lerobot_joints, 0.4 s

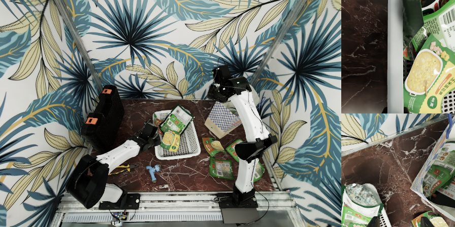R joints 19 115 142 -82 16 34, 455 -196 334, 60 -8 -80, -29 -95 -13, 42. L joints -30 81 46 -18 -3 -42, 313 132 96, 52 -25 -82, 11 -93 35, 10. Camera -103 64 880, 62 -2 -78, -1 -100 2
{"right_j1.pos": 19.2, "right_j2.pos": 115.5, "right_j3.pos": 142.5, "right_j4.pos": -81.8, "right_j5.pos": 16.2, "right_j6.pos": 33.6, "right_grip.pos": 46, "left_j1.pos": -30.3, "left_j2.pos": 81.4, "left_j3.pos": 45.5, "left_j4.pos": -18.1, "left_j5.pos": -3.2, "left_j6.pos": -42.0, "left_grip.pos": 12}

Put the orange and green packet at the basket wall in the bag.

{"right_j1.pos": 24.8, "right_j2.pos": 118.1, "right_j3.pos": 141.8, "right_j4.pos": -73.4, "right_j5.pos": 18.5, "right_j6.pos": 32.8, "right_grip.pos": 46, "left_j1.pos": -30.3, "left_j2.pos": 81.4, "left_j3.pos": 45.5, "left_j4.pos": -18.1, "left_j5.pos": -3.2, "left_j6.pos": -42.0, "left_grip.pos": 0}
